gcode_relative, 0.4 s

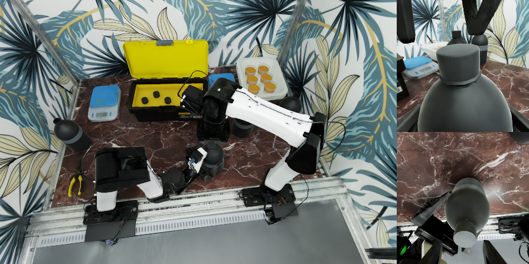R 158 -95 216, 2 4 -100, -13 -99 -4, 46. L 150 -93 121, 63 -78 -2, -78 -63 -2, 90. Camera -181 -28 852, 51 -4 -86, -10 -99 -2

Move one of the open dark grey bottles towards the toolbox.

T1 G91 G1 X0.5 Y-0.8 Z2.4 A-0.8 B-1.6 C22.2 S46.4
T2 G91 G1 X-15.4 Y22.3 Z41.2 A-0.6 B0.1 C0.0 S90.0
